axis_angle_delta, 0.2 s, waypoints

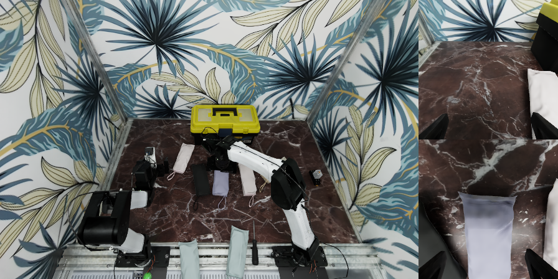R 346 -7 76, 20 -3 -98, -10 -100 1, 89. L 391 303 92, 93 0 -37, 1 -100 2, 94. Camera -110 61 881, 62 -1 -78, 0 -100 1

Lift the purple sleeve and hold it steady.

right position: 0.0 0.1 -0.1; rotation: 0.11 0.61 0.78 0.4; gripper: 8.8
left position: 0.0 0.0 0.0
